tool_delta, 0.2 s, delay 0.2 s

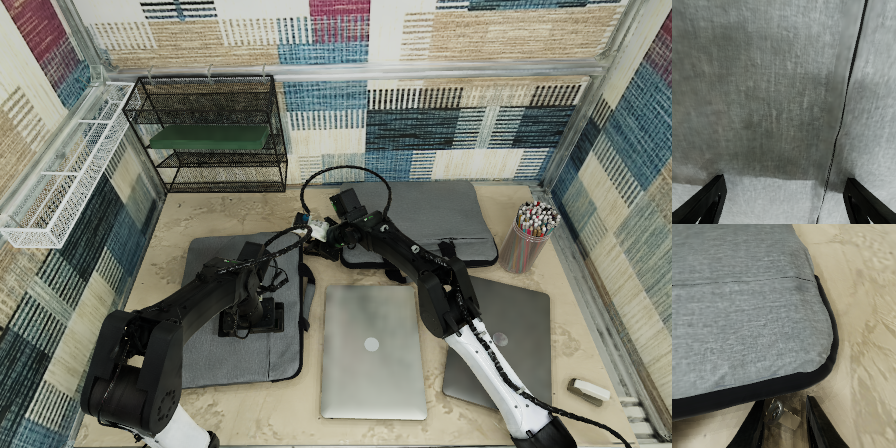R -94 860 643, -74 64 19, 15 -12 98, 29. L -197 830 395, -1 100 7, 100 0 8, 87. Camera 876, -2 77 64, 100 3 0

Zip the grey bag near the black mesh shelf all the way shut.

R513503491499502499499 L502501508499501501501
